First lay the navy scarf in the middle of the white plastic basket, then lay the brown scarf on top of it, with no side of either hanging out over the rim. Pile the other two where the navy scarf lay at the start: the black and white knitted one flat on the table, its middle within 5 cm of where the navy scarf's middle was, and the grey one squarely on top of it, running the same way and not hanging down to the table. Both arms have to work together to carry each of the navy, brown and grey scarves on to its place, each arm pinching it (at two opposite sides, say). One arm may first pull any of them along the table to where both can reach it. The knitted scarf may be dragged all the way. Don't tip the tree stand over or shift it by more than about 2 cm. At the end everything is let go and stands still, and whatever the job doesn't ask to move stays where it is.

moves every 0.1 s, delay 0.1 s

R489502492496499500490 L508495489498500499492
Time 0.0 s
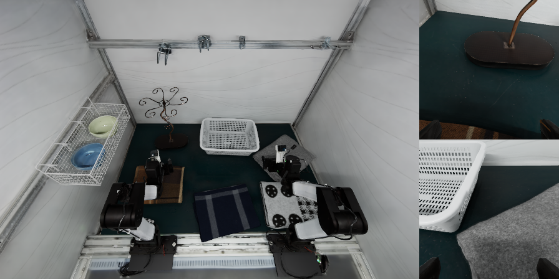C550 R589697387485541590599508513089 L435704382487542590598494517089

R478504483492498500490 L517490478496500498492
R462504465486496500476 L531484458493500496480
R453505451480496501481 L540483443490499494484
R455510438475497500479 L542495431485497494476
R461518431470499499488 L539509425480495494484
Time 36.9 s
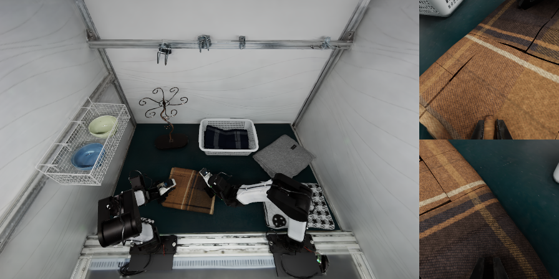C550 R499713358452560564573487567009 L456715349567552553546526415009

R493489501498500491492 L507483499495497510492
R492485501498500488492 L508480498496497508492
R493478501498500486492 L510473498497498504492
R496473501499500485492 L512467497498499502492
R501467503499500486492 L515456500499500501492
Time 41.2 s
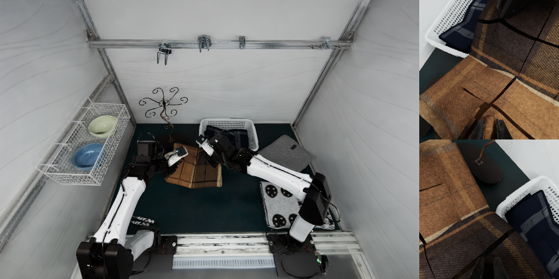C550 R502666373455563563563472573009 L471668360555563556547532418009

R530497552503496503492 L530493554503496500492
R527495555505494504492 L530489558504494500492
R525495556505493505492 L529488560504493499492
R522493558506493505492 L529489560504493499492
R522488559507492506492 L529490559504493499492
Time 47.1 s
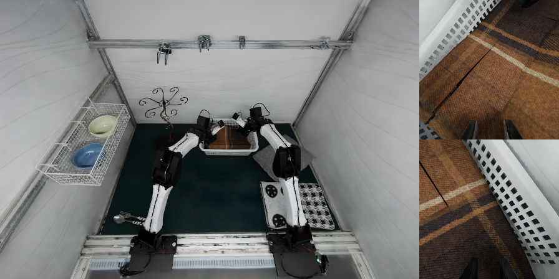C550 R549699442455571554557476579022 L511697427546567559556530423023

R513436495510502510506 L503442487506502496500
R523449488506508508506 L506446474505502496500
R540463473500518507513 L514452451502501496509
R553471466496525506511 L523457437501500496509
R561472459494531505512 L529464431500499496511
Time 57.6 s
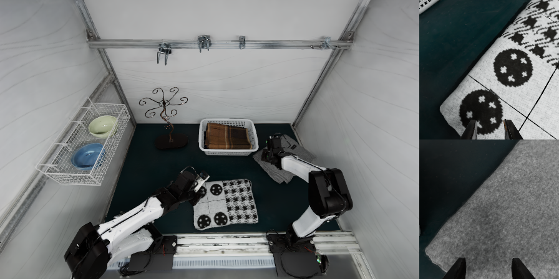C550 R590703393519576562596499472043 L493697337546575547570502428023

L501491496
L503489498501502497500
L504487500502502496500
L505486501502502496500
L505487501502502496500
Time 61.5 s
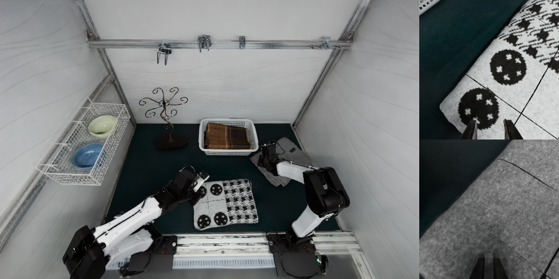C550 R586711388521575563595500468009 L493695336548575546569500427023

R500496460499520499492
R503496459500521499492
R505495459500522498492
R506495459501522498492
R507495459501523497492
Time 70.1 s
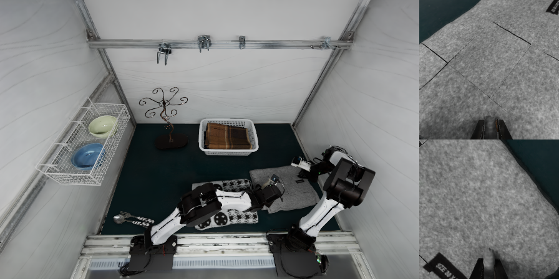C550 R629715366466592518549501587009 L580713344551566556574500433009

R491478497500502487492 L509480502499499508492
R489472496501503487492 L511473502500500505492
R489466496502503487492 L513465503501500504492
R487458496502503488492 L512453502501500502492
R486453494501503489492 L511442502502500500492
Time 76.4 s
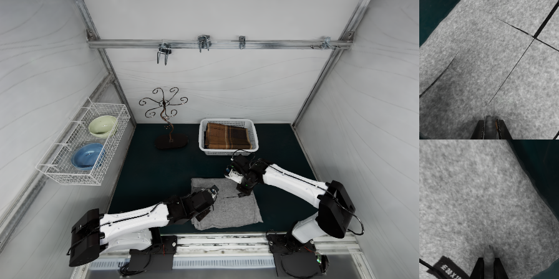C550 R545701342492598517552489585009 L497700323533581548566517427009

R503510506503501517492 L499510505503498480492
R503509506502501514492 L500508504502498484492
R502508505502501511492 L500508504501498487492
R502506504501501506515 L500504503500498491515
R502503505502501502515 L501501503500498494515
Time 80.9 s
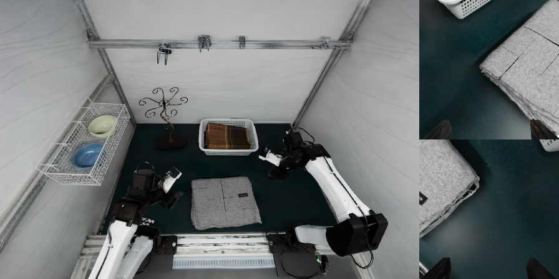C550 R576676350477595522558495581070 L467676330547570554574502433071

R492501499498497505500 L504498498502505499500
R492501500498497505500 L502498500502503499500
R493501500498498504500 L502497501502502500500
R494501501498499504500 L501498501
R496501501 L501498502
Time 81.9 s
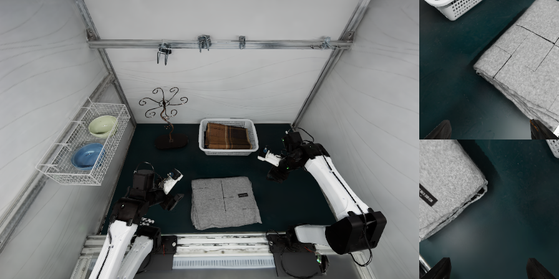C550 R574676349472594519555499584070 L468676328549570552571503429071

hold
hold
hold
hold
hold
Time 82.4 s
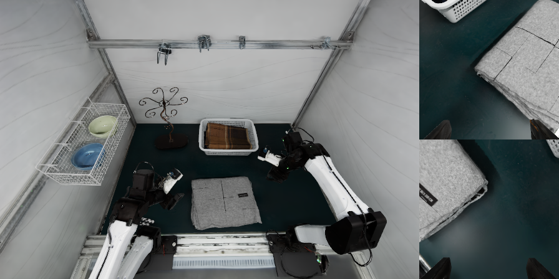C550 R574676349472594519555499584070 L469675329549569553571503429071

hold
hold
hold
hold
hold
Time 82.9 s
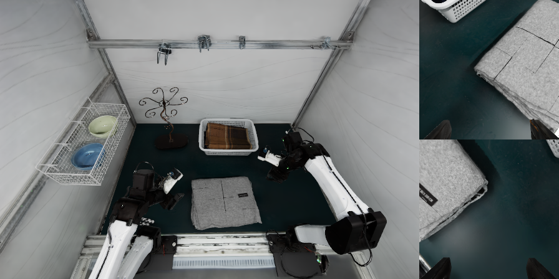C550 R574676349472594519555499584070 L469675329550569553571503429071

hold
hold
hold
hold
hold
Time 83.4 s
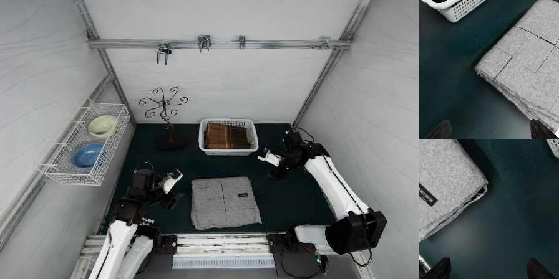C550 R574676349472594519555499584070 L469675329549569553571503429071

done
